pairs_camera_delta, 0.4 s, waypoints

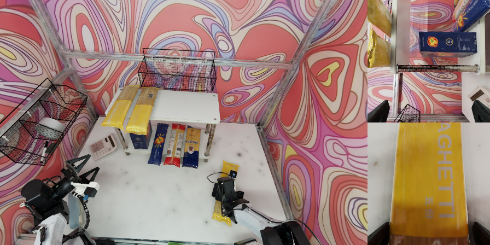R 215 343 842, 19 10 98, 94 26 -21, 93. L -380 171 690, 55 -60 58, -2 69 73, 94. Camera 861, 2 -68 -74

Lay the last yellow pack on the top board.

R: position x=+1 y=+22 z=-1 rotation rx=-4.6 ry=+0.0 rz=-0.8 grip=-40 | L: position x=+0 y=+0 z=+0 grip=+1
